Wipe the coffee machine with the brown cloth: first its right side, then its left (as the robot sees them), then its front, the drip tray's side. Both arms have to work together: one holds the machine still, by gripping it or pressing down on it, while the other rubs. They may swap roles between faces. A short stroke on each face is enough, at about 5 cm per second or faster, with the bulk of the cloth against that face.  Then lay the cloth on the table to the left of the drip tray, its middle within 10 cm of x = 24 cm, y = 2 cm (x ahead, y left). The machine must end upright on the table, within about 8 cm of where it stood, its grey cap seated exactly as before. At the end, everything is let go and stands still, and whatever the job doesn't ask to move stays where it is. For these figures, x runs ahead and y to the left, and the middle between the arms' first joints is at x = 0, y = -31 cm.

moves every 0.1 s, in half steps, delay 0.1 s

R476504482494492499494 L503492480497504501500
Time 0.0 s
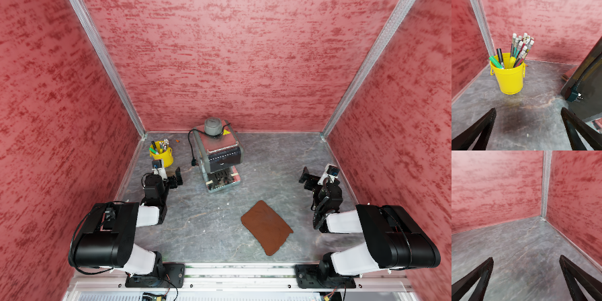C551 R605667359526516595596505472094 L435673362492530595599494510095

R450508467490482496494 L504482463494506501500
R431510452486476496500 L504474448493508503500
R424514448483472494494 L505468451492510505500
R424524448478472493494 L508480453485512505500
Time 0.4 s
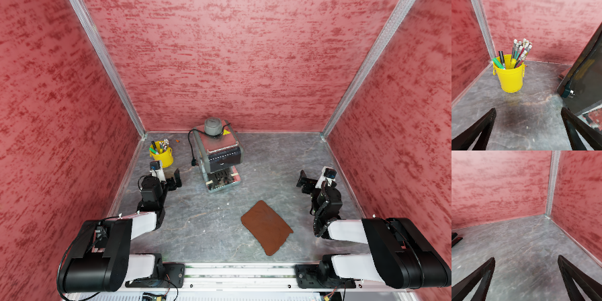C551 R596666353517518597598503482086 L435667356494529596599493508095

R432532451476474492500 L512494458481512504500
R431540448474474493493 L517490466481514504483
R432544443472474492494 L519478477480514506483
R440540449475478491500 L518470486482514506491
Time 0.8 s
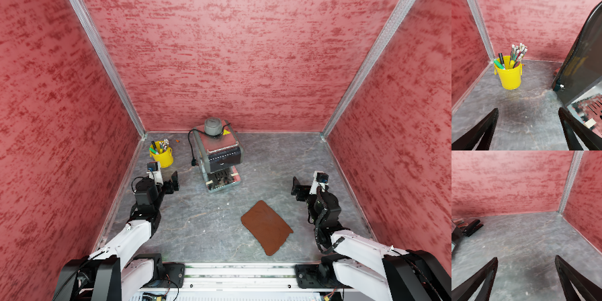C551 R584666346502524597600500497078 L437664351498535594600495504079

R443542448473478490494 L523452493485514505483
R442546445471478489494 L530448493485516505483
R446542447474480489500 L530450493485514505490
R446538447476480490493 L534442491485516505479
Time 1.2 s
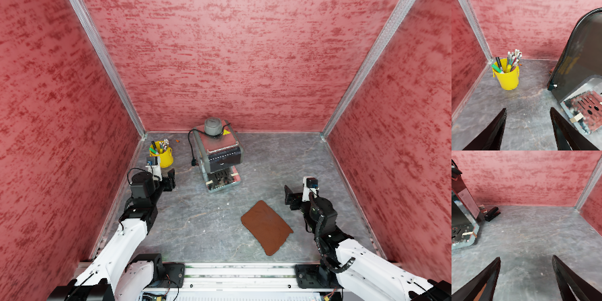C551 R572669338488532594599497514072 L439654351502539592600496499062

R446536447476482490493 L537438490484518507479
R444528446478482491500 L537434490484518507489
R442518450478482493493 L541428490484518507477
R442510452480484495493 L544430490481520507477
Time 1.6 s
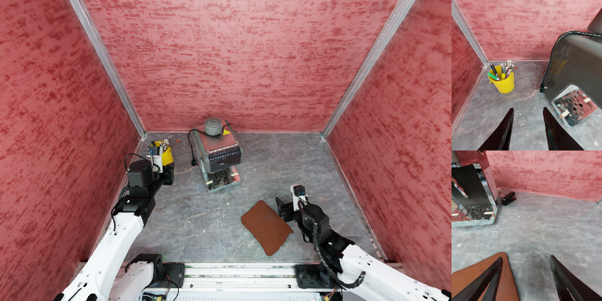C551 R561674328476543587595494529063 L444643351508544590600498492031

R443508455482484496500 L543432491480520506488
R441508454483484494493 L544442494476520509494
R441506454484484495493 L544450494471518508494
R440506456484484495500 L544456494470518510500
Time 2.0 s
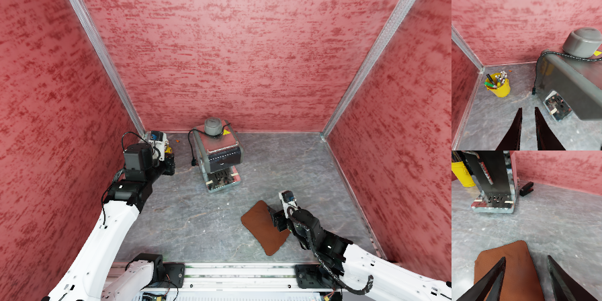C551 R549676320465552578590494544053 L451629353514551585599499484013

R439504455483484497493 L542458493470516510495
R436502455485484498493 L541458495470516510495
R436500455485484498500 L539460494473516509500
R435500457485484498493 L538464495473514509500
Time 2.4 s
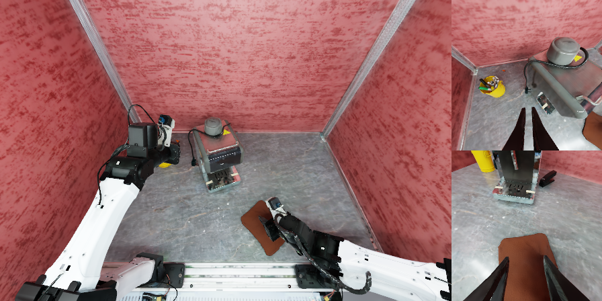C551 R538679311458561567582495556047 L458620356520560578597499476007

R433500456484482499493 L539470491473514509500
R431498455486482500500 L539472494473514509500
R452496468489488503500 L553480495472516511492
R473494483493494503500 L563490497474516512492
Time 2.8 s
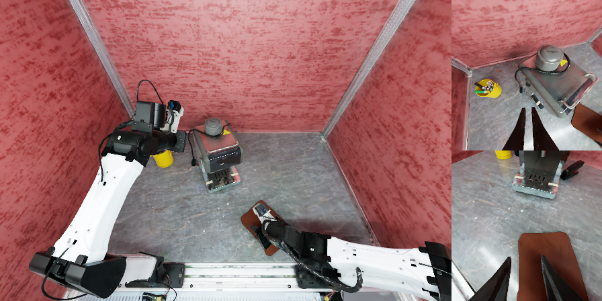C551 R529680304453567558576497565041 L465612358523568570595499469000

R490490496 L564500495474514512500
R493490500 L554512493478510510500
R493490500 L538516493482506510500
R493488500 L530516493486504508500
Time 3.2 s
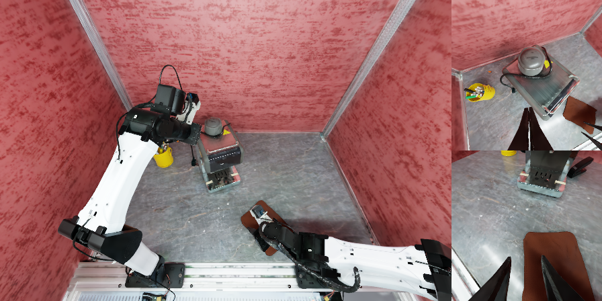C551 R528681303452567557575497566041 L476612360526575561592499461000

R493488500 L526510495489502507500
R492488502 L523506498492502505500
R492488502 L518506497493500503500
R492488502 L515506498495500504500
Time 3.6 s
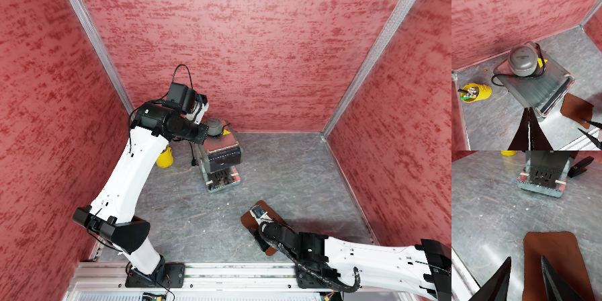C551 R528681303453567557575497566041 L481614360526578557591499459000

R492488502 L516504501495500504500
R492488502 L516502501
R493490500 L516504501495502504500
R497494501 L511504497
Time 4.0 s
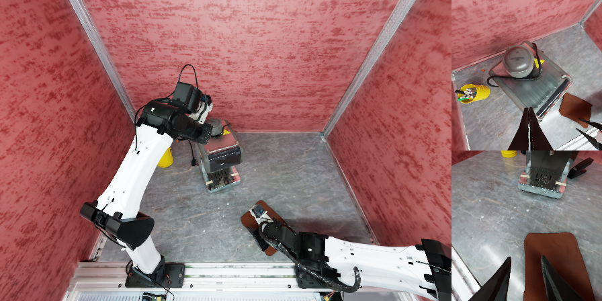C551 R527679304452566557575499566041 L484614361526579555591499458000

L507502497
L500502496
L500500496
hold
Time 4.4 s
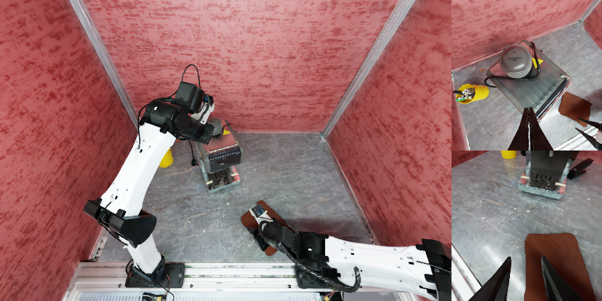C551 R527679303452567557576499566041 L484614361526580554591499458000

hold
hold
R487522513 L503516507
R476546527 L508536514
R471552531 L508542517
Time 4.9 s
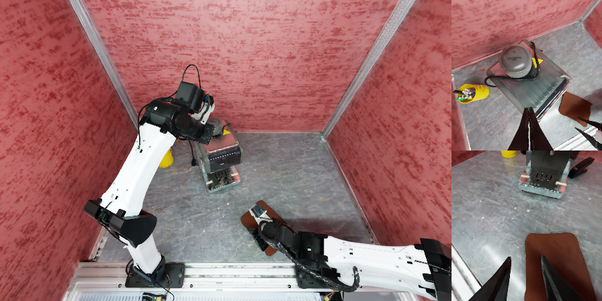C551 R526682305453568556576499565041 L485617361525581553591500458000

R471554536 L511540521
R465550537504496509500 L512528526509500496500
R468548532505496508500 L511520524510500495500
R478546520506496506500 L508510517512500496500
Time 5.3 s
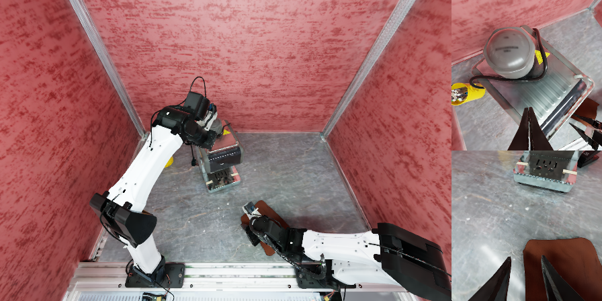C551 R522694310455570555577499564041 L486629364523584549591500458000

R486534508506496509500 L506498513513500494500
R500538496499496502500 L505496508513500494500
R514544485491496492500 L502502504510500495500
R523548479485498486500 L501514498508500495500
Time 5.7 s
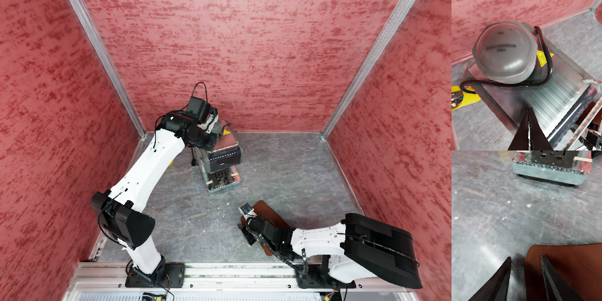C551 R520698311454569555576500565041 L486630365524581553591500458000

R531560472479498480500 L499526497
R531556472479498480500 L496544491
R531554472481498481500 L493562484
R535552470481498481500 L493562484493500503500
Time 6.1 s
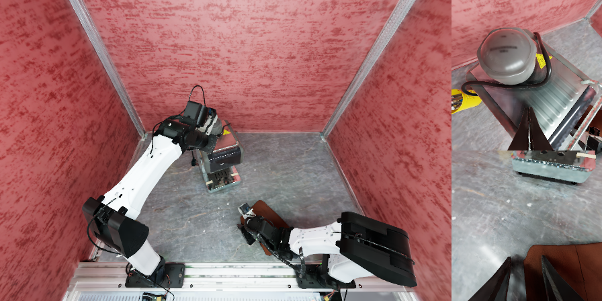C551 R520699311454570555577500564041 L487630366528575560591500458000

R535552470483496482500 L494560482487500506500
R535552470483496482460 L490560478480500509500
R535552470483496482460 L490562475479500511500
R538556469482496479482 L488564474476500511500
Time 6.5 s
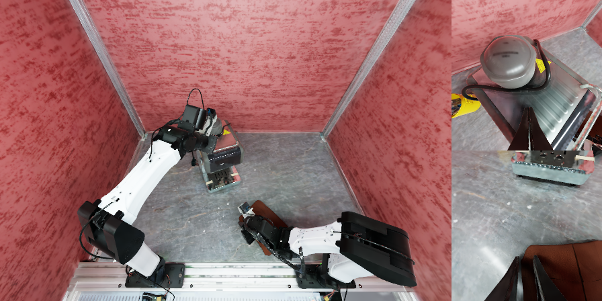C551 R518698312452569555577502564010 L487630367529573562591500459000

R548562469483496475491 L489564472476500511500
R547560470483498475491 L489562472476500511500
R547560470483498475491 L489562472476500511500
R539530479495498485491 L489562472476500511500
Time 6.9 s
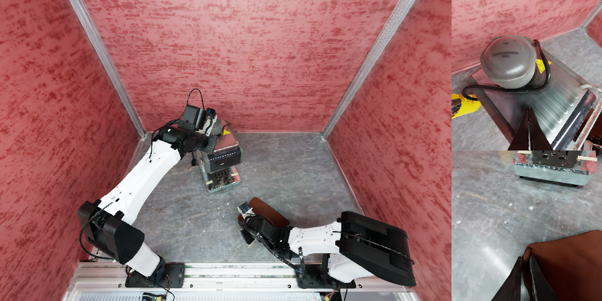C551 R518698312453569554577502564010 L487630367529573563591500459000

R530500490505498496491 L489564472476500511500
R531500491508498495491 L489562472476500511500
R531472496505498508491 L489564472476500511500
R527446502502498515491 L488562474476500511500
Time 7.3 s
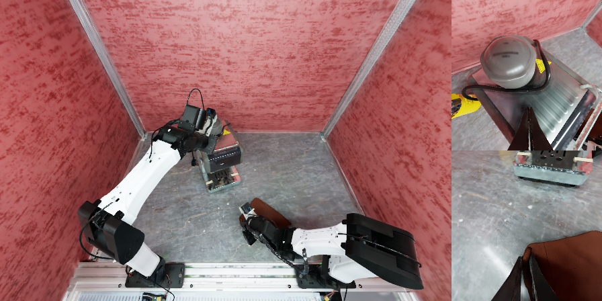C551 R520696310451568555576503565010 L487630367529573563591500459000

R520446503501498517491 L489562472476500511500
R524444503496498521491 L489562472476500511500
R534456495488496519491 L489564472476500511500
R536466494488496516491 L489562472476500511500
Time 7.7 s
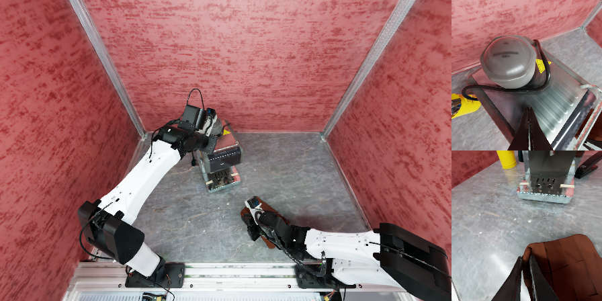C551 R523681314441558556576516563010 L487630367529573563591500459000

R536458494487494520491 L489562472476500511500
R538464495485494521491 L489562472476500511500
R542466498483494520491 L489562472476500511500
R539458498482492524491 L488564474476500511500
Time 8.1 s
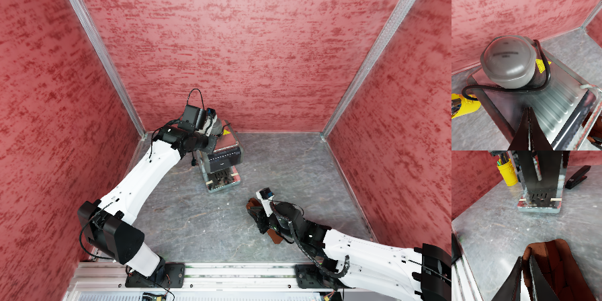C551 R528671317435551556574527561010 L487630367529573563591500459000

R534456498480490528491 L489564472476500511500
R529452499483490527491 L489564472476500511500
R522438502484488533491 L489562472476500511500
R520428505485488535491 L489562472476500511500
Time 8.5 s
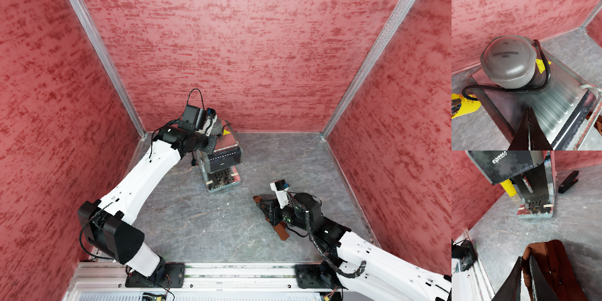C551 R535664319429546553570542558010 L487630367529573563591500459000

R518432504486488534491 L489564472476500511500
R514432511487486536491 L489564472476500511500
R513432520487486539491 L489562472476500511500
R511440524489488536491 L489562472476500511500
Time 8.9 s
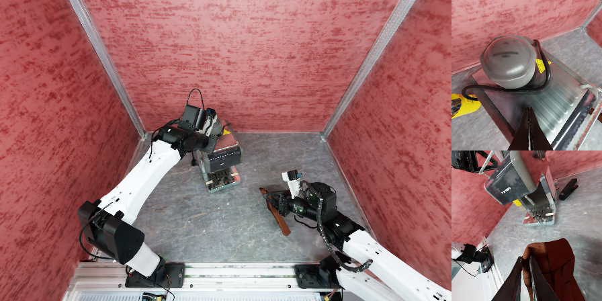C551 R541653325422537551562557553000 L487630367529573563591500459000

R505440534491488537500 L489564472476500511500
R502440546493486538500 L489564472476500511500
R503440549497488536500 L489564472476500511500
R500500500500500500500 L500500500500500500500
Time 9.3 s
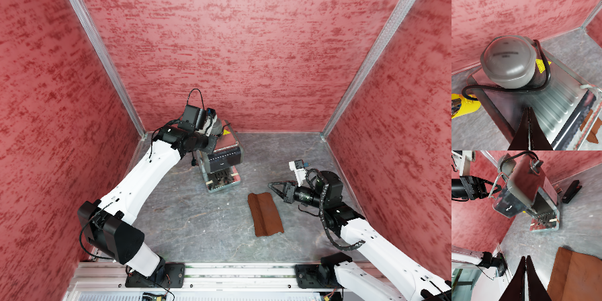C551 R543648333417528548551572547000 L487630367529573563591500459000

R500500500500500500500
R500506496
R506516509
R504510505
